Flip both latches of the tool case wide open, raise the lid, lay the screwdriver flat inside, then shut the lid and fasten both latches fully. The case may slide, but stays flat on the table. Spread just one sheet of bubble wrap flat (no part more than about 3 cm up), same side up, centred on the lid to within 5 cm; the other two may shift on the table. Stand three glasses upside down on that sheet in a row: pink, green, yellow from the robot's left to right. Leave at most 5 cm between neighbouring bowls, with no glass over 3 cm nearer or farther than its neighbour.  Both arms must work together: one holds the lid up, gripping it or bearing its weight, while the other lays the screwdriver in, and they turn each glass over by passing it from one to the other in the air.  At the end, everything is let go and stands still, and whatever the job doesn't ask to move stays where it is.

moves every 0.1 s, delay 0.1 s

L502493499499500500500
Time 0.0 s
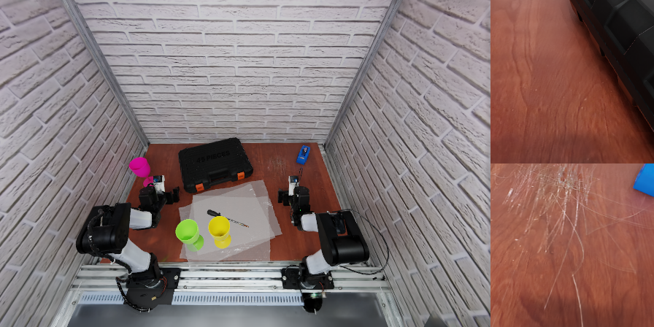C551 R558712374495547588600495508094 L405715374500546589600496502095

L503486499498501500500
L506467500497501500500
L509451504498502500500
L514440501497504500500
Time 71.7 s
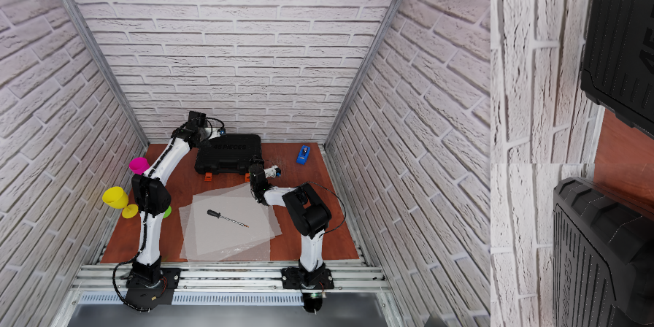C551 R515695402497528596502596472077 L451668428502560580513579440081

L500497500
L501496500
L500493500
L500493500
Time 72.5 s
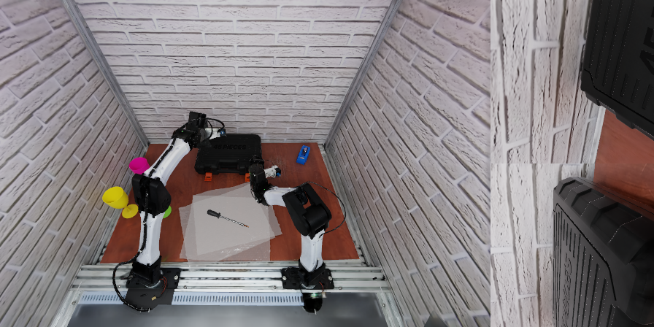C551 R515695402497528596502596472077 L451669429502560580512579440081

L500495499
L500495499
L500495499
L500495499
L500495499
L500495499
L501499492498501500500
L502502486496501500500
L503517472491502501500
L504535461485503502500
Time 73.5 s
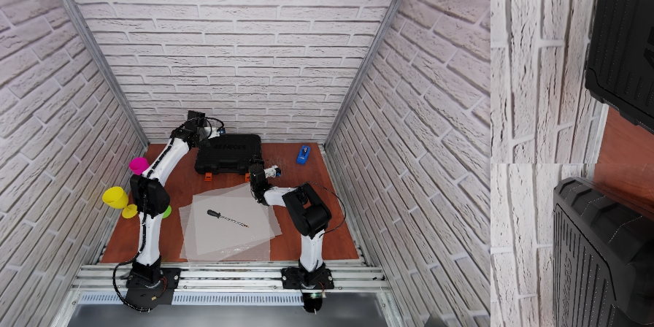C551 R515695402497528596502596472077 L451666427502559580512580441081

L505549455481503503500
L511555453479504503500
L514557453479505502500
L514557454479505502500
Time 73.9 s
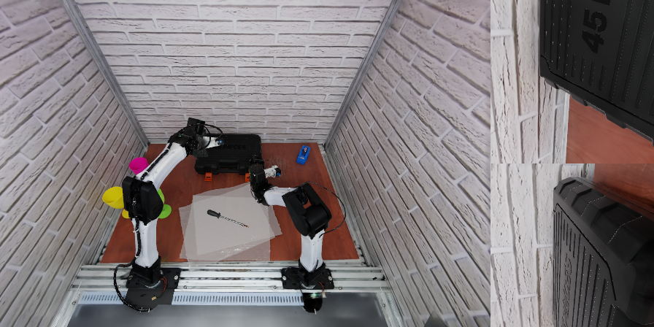C551 R515695402497528596502596472077 L450676414501571571508570429081

L511557464484503501500
L509558473488502501500
L508559484492501500500
L508556493495501499500
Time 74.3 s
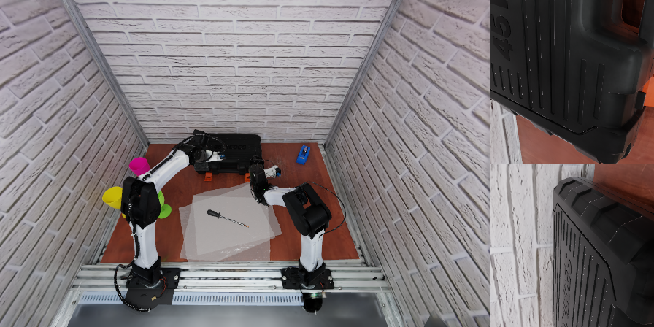C551 R515695402497528596502596472077 L451692403501581559504559419081

L508542501497501498500
L508535504497501498500
L507531507497501499500
L505536506495500500500
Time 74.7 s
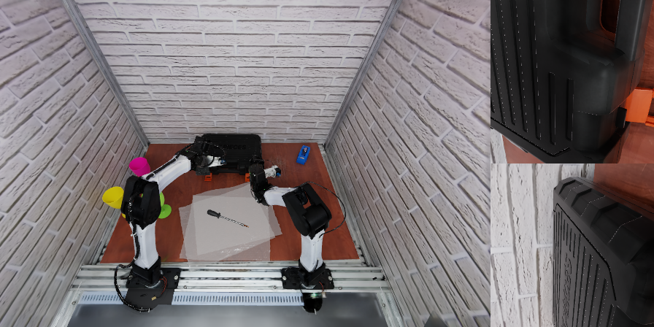C551 R515695402497528596502596472077 L452698404502580560504559420081

L503537506494500501500
L503534506494501501500
L504527506495501500500
L504522506496501500500
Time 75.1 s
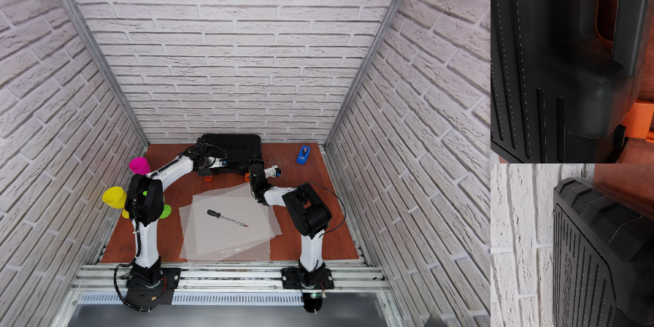C551 R515695402497528596502596472077 L453703405502581558503558419081

L503520505496501500500
L502522503496501500500
L502524501495501501500
L502525500495501501500
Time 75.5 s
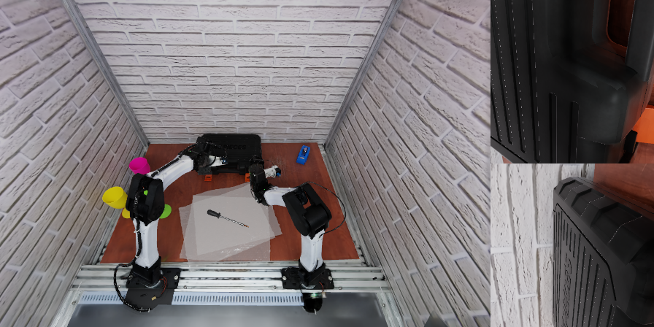C551 R515695402497528596502596472077 L453702407503580559504559420081

L502525499495501501500
L502525499495501501500
L502522498495501501500
L501513498496500501500
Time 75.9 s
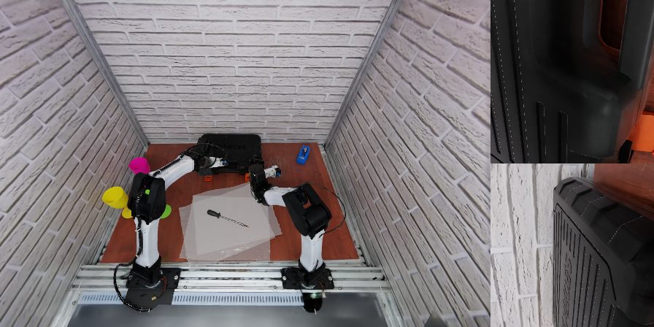C551 R515695402497528596502596472077 L453706407502582557503557418081

L501504499
hold
L500498499
L499501497
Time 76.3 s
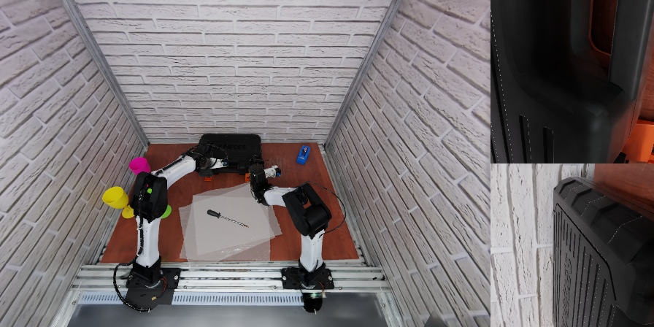C551 R515695402497528596502596472077 L453708407502583556503556417081

L499501498
hold
hold
hold
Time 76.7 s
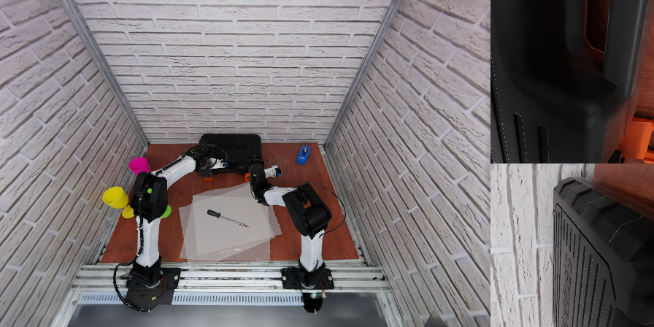C551 R515695402497528596502596472077 L453708407502583555503555417081

hold
L500501502
L500503504
L500504508
L499506511
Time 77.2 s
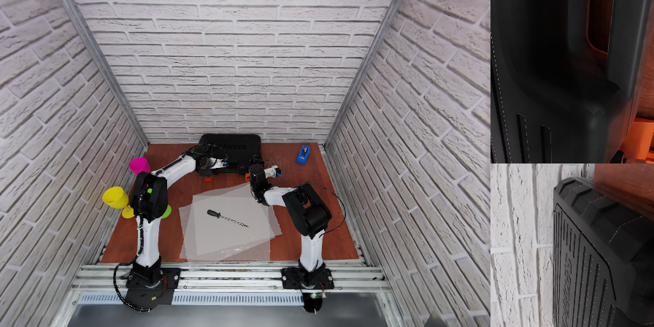C551 R515695402497528596502596472077 L453708407502583555503555417081

L499505514
L497504515
L496500516502500500500
L496497516503500500500
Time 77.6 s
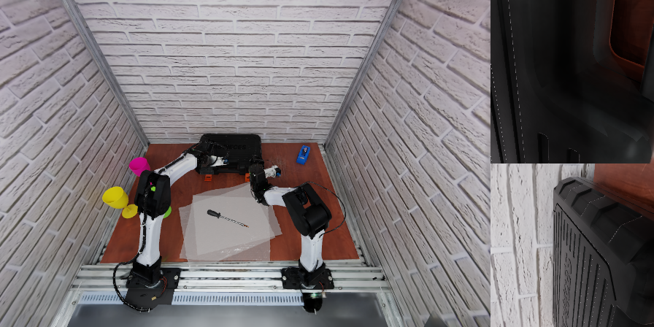C551 R515695402497528596502596472077 L453709412502583556504556417081

L495496515505499500500
L496493517508499500500
L495493518509498500500
L495493519509498500500
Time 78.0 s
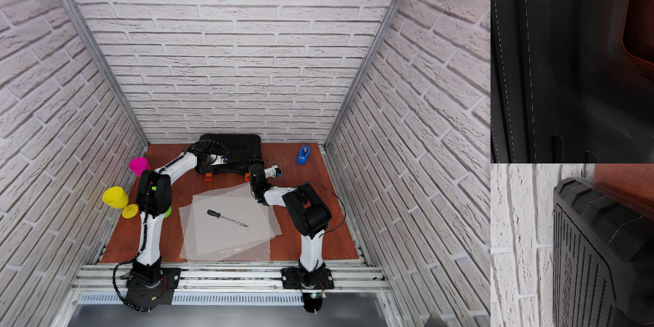C551 R515695402497528596502596472077 L453709413502583556504556417081

L495493519509499499500
L495492519509498499500
L496493519509499499500
L496493519509498499500
L496493519509498499500
L496493519509498499500
L496492519509498499500
L496493519509498499500
L496489521511498499500
L495487523512498499500
L495480528515497498500
L495474533517497498500
L494468537520496497500
L494462542522496497500
L494456545524495496500
L494450550527495496500
L494443553529494495500
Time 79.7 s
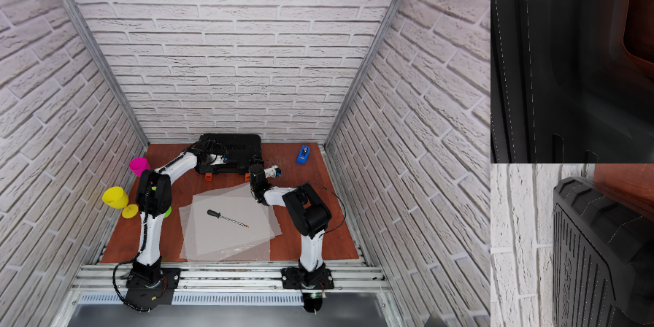C551 R515695402497528596502596472077 L453709414502583556504556417081

L493436557532494494500
L494428558534494494500
L494421560537494493500
L494414561538493492500
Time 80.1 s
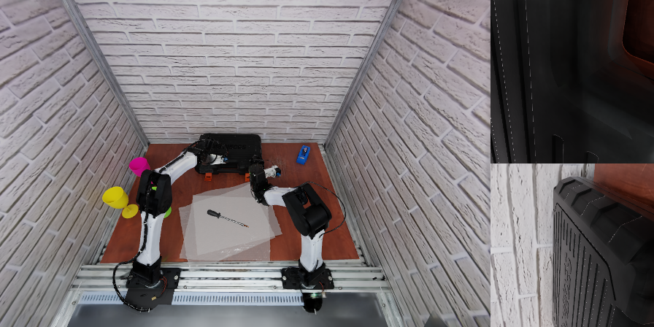C551 R515695402497528596502596472077 L453709414502583556504555417081

L494408562539493492500
L494402562539493492500
L493395561539493492500
L493388561539493492500
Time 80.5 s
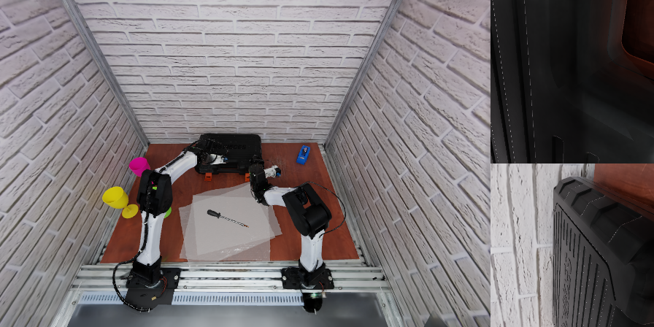C551 R515695402497528596502596472077 L453709414502584555503554416082

L492383561539493492500
L492381561540493492500
L491382562540493492500
L491386563541492492500
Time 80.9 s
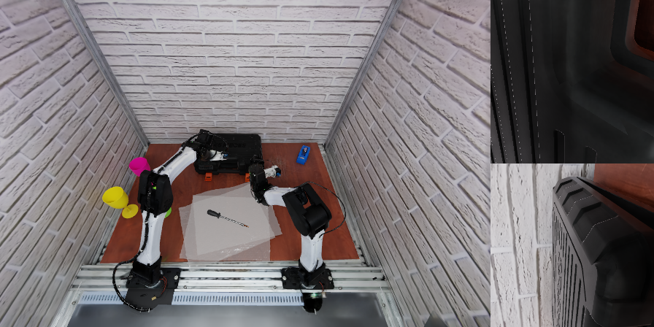C551 R515695402497528596502596472077 L453701414502585553503553415082

L491391563542492492500
L491402562542492492500
L492411562541492492500
L492415561541492492500
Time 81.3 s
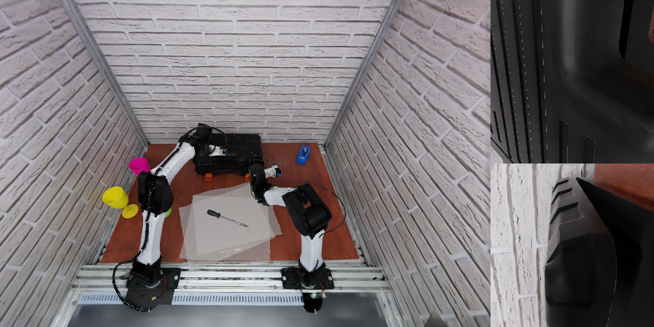C551 R515695402497528596502596472077 L453694415503584554503554416082

L492415561541492492500
L492416561541492492500
L491416561541492492500
L491416561541492492500
L492416561541492492500
R500503505 L491416561541492492500
R499505509499499499500 L492416561541492492500
R499508519 L492416561541492492500
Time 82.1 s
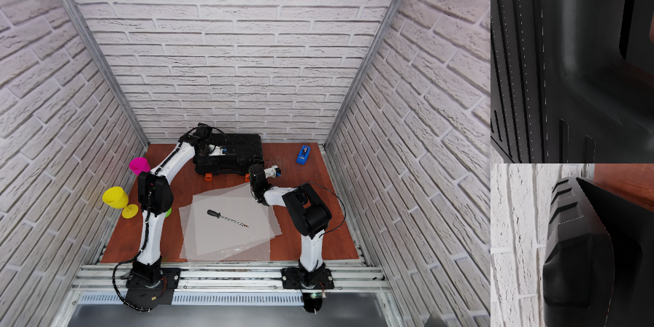C551 R515695402497528596502596472077 L453694415503584554503554416082

R498511529 L491416561541492492500
R499516535497500498500 L492416561541492492500
R502520535497500498500 L491416561541492492500
R502517528497500497500 L491416561541492492500
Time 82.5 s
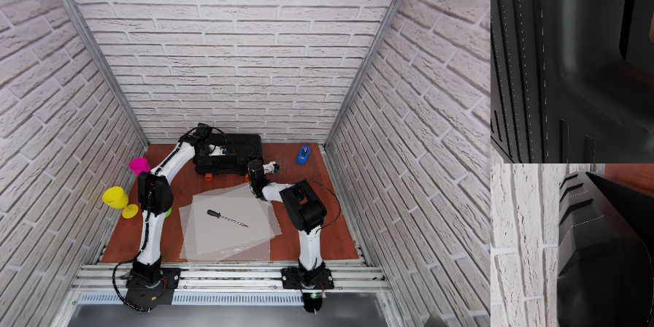C551 R513694409496526596500596474077 L453694415503584554503554416082

R502514521498500498500 L492416561541492492500
R501513513497500497500 L491416561541492492500
R501512509497500497500 L491416561541492492500
R502512507497500497500 L492416561541492492500
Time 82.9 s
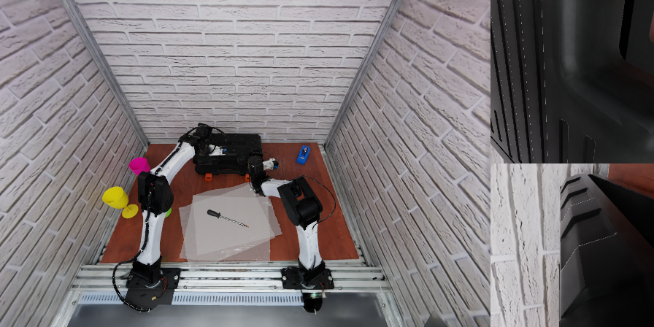C551 R513695414496526596500596474077 L453694415503584554503554416082

R503512507498500497500 L491416561541492492500
R503512507498500498500 L491416561541492492500
R503512507498500498500 L491416561541492492500
R503511505 L491416561541492492500
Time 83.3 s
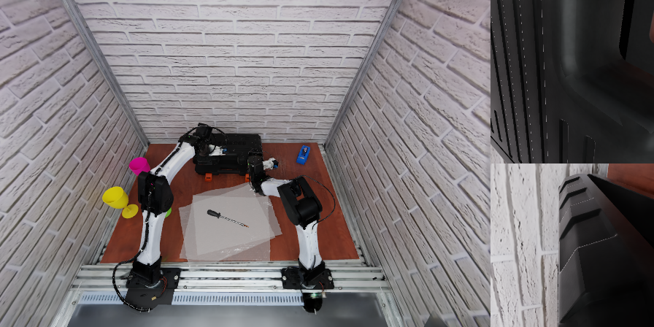C551 R513696415496527596500596473077 L453694415503584554503554416082

R502508502 L492416561541492492500
R500503500 L492416561541492492500
L492416561541492492500
L491416561541492492500
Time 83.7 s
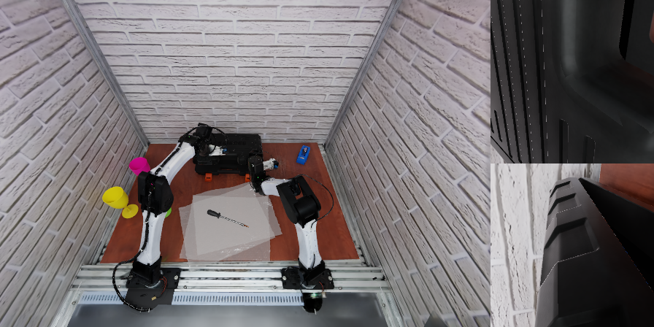C551 R514698416496528596502596472077 L453694415503584554503554416082

L492416561541492492500
R500500500500500500487 L492416561540492492500
R500499500500500500487 L492417560540492492500
R500498501500500500492 L493426554536493493500
R500497501 L493436547531494494500
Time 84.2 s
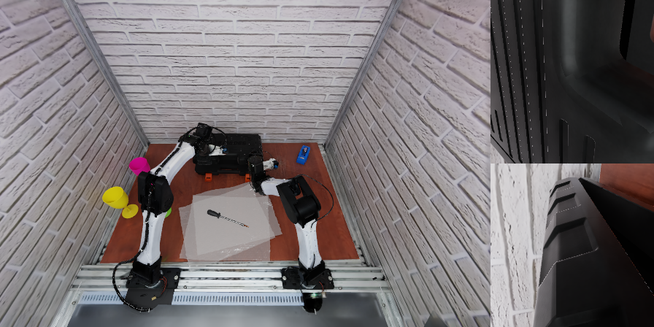C551 R514698416496529596502596472065 L453693415503584554503554416082

R500496501 L495454532522496495500
R500496501 L497472518513498497500
R501496501 L498477503508498497500
R501496501 L500482488504499498500
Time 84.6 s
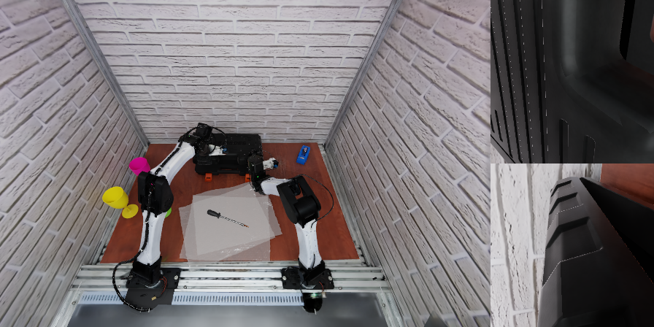C551 R514697416496529596502596471065 L453694415503584554503554416082

R501496501 L500476469504499498500
R501496501 L501467451505499498500
R501494501 L502464440504501498500
R501494501 L509466437503503497500
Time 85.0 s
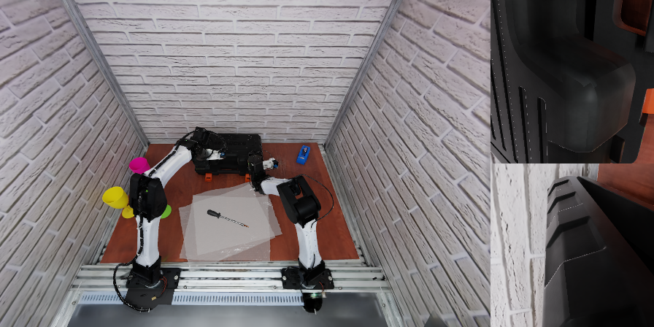C551 R514698416496530595502595470065 L451693405501585553504553415081

R501492501500500500500 L511490439494510496500
R501489502 L509517440484516495500
R501481504498500500500 L505541435472524491500
R501473506497500500500 L504554426464531487500
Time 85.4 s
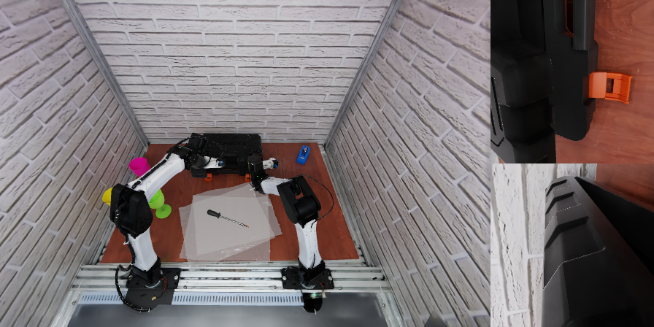C551 R514698416496532595503595468065 L453690388509587548498548412081

R501463509498500501500 L502545417462533479500
R502453512500501502500 L505535412462533472500
R502443516502501503500 L510520412464529467500
R502436520504502505500 L514508414467524463500
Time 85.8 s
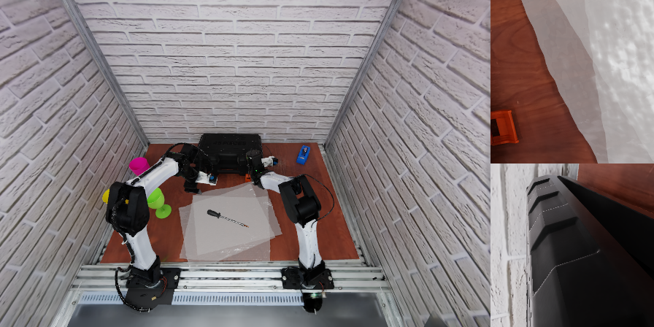C551 R513699417497543590508590457065 L451705369533594510480518404081

R502430524507502506500 L513501430473517469500
R502427528509502507500 L511499443478511475500
R501431531509502506500 L510496461485507484500
R501440532508502505500 L508497471489504490500
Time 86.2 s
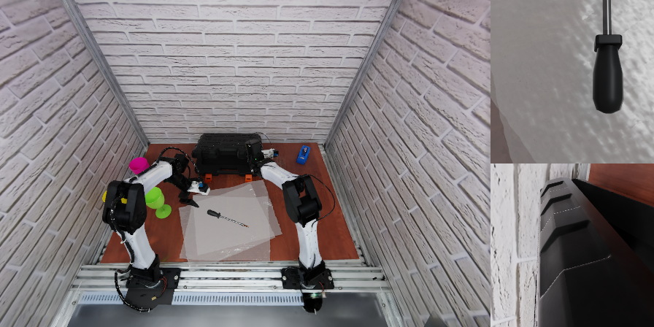C551 R513689422498548588508588452065 L452708354555582486469504405081

R500454531505501504500 L506497477491503494500
R500463530504501504500 L504499479492502496500
R501460532506501504500 L503499479492502497500
R501455532509502505500 L503500479492502497500
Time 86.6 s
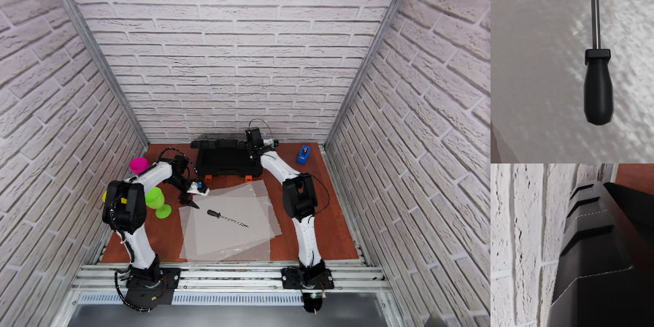C551 R512681429498552585509585448065 L453707353558580484468504405081

R502452531511502505500 L503499480492502497500
R502453529512502506500 L503499480492501497500
R502456524513502505500 L503498483493501498500
R502458519513502505500 L502498488495501498500
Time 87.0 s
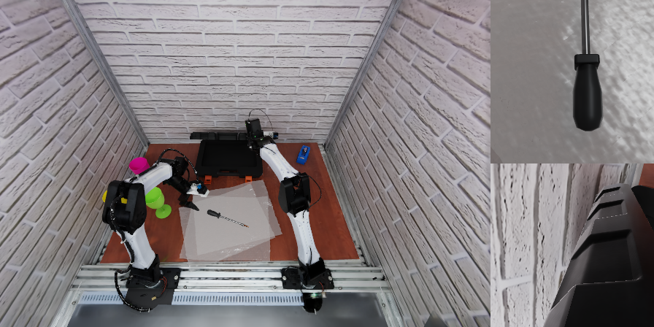C551 R512675436497551586507586449065 L453708350559578480467501406081

R502465513511501505500 L501497494
R502467511511501504500 L500498497
R502469510511501504500
R502469510511502504500
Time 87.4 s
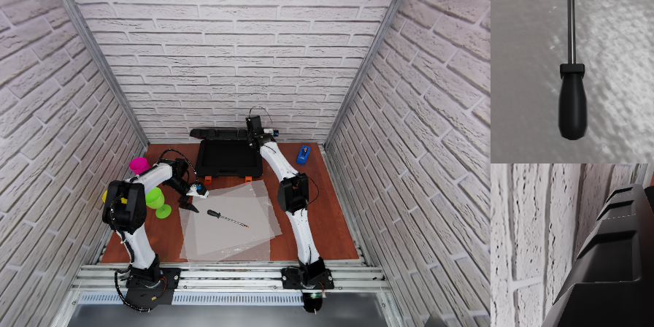C551 R512673437497551586506586450065 L454707347560576477466498406081

R502469510511502504500
R502469510511502504500
R502470509511502504500
R502472508510502504500
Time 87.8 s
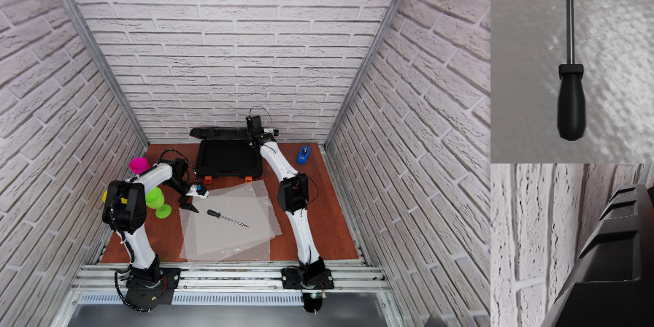C551 R512672438497550587506587450065 L454707347560576477466498406081

R502474507510502503500
R501476505508501503500
R501480503507501502500
R501484501505501501500
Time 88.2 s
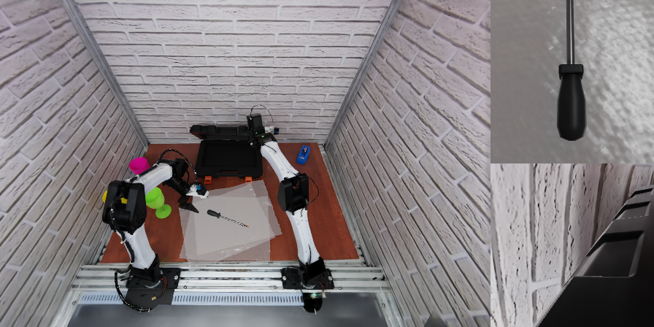C551 R512669440496545589504589455065 L454707347560576477466498406081

R500487499503501501500
R500490498
R500491498
R500491498
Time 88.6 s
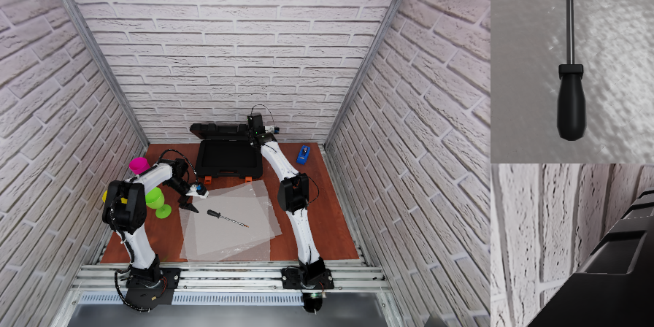C551 R513668441496544590503590456065 L454707347560576477466498406081

R500491498 L505505501501499500479
R500491498 L509509501502499500479
R500491498 L517519499502498500489
R500492498 L524525498
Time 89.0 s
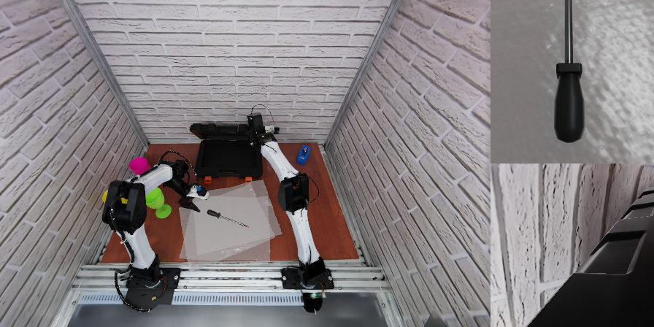C551 R513668441496543590503590457065 L454709346560576477467497406061

R501493498 L527526498
R500495498 L525524501502498499500
R501496498 L521521504502498499500
R500496498 L518520503
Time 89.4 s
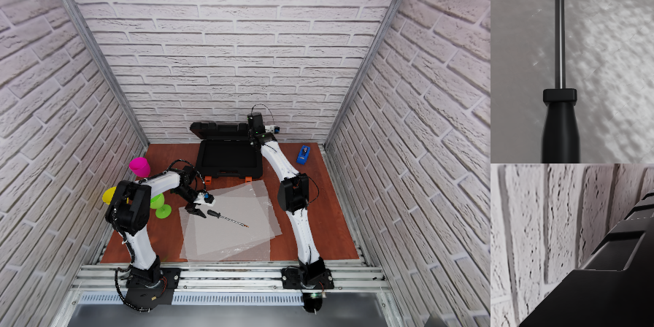C551 R513667441497543590502590457065 L461717343559577476466498406061

R500497498 L516519502
R500497498 L514519500
R501497498 L512516501
R500497499 L509514500
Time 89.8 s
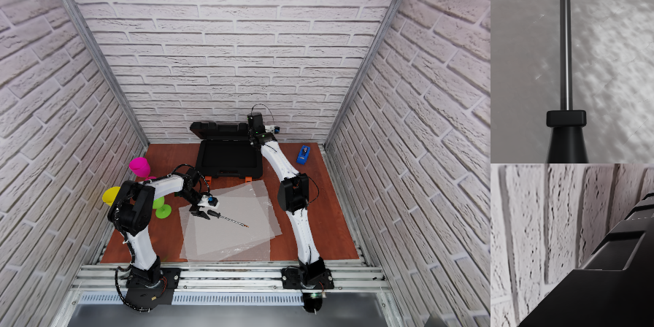C551 R513667441497543590502590457065 L464720342560577478466499406061

R500497498 L507511501
R500497498 L505510501
R500497499 L505508501
R501497499 L505508500
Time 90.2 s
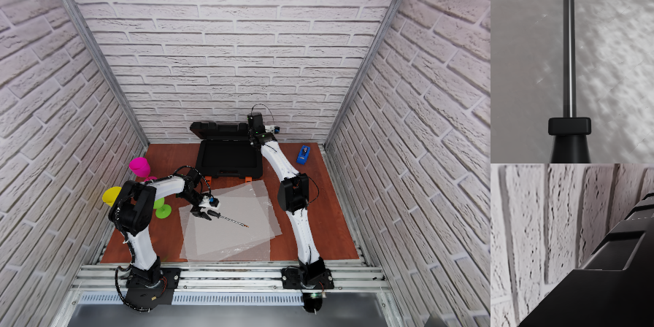C551 R513667441497543590502590457065 L465721343560577479467500406061

R500497499 L504508500
R500497499 L504508499
R499498499 L504506500
L503503500
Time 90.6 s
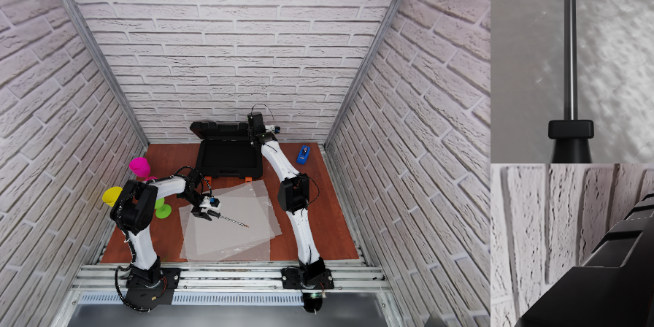C551 R513666440498543590502590457065 L466723342560577478467499406061

R498501501
R498502502
R498502502
R499502502501499500484 L500500500500501500460
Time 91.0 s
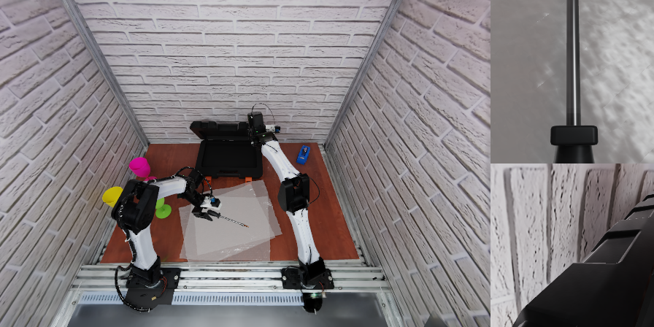C551 R514665440498543590502590457065 L466724343560577478467499405061

R498502502501499500484 L500500500500501500460
R498502502501499500490 L500500500500501500471
R498501502501499500491 L500500500500500501487
R498501502501499500491 L499499500500500501487
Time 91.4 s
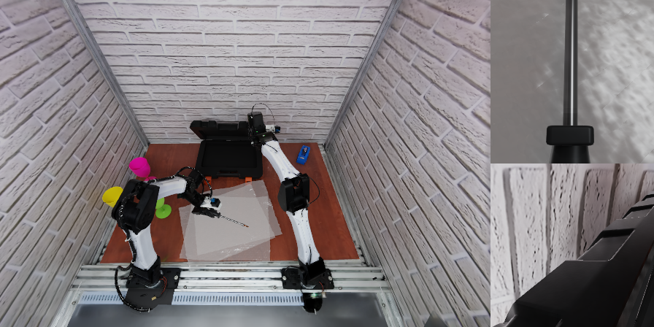C551 R514665440498543590502590457058 L467724342561576478467498405026

R498501502501499500491 L499500500500500501487
R498501502 L499500500
R498501502 L500499500
R498501502
R498501502
R499502502
R498501502
R498501502
R498501501
R499501502
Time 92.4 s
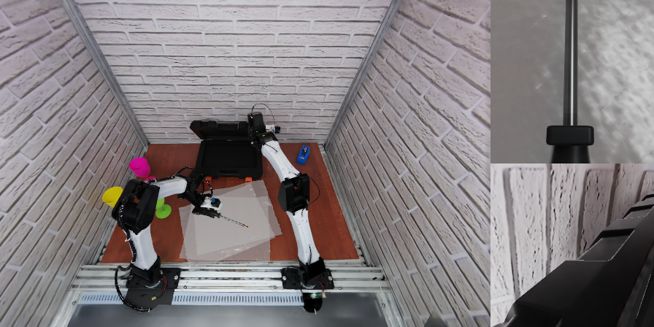C551 R514665440498543590502590457058 L467724342560577477467498406026

R498501502
hold
R499501501
hold
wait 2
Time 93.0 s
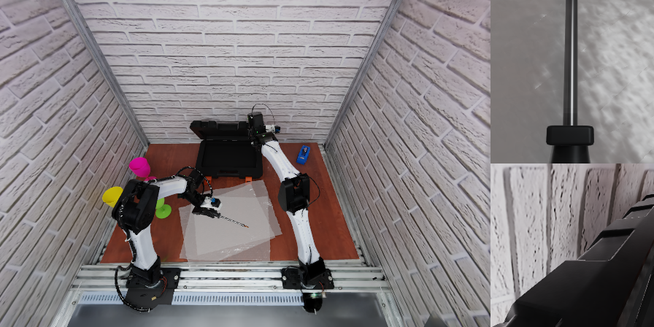C551 R513666440497543590503590457058 L467724342560577477467498406026

hold
R499500501 L499491500
R499500500 L498482498499500500490
L498465498499499500490
R499501499 L499449499499498500490
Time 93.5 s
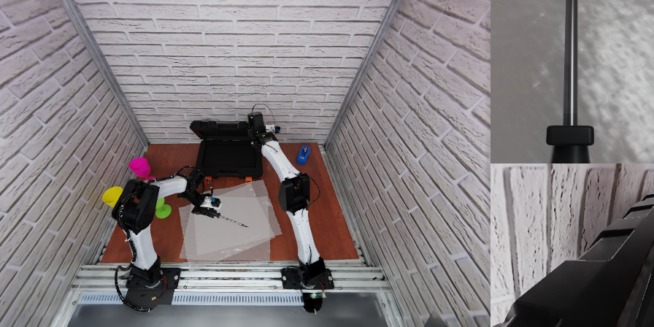C551 R513666440497543590503590457058 L466722342559577476467496406026

R500502498 L498451514503493503490
R500503498 L496461528505487507490
R500503498 L491478551509476512490
R500504498 L486487571513466515490
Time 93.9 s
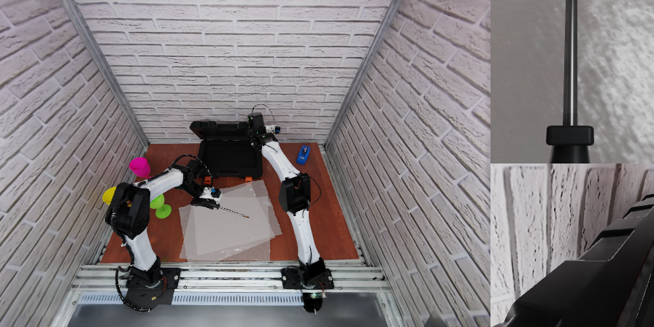C551 R513666440497542591503591458058 L466709349557581484474499403026

R500505498 L486485578516463512490
R500506497 L487481579518464509490
R500507497 L491486559514474504490
R500508498 L494491540510484501490
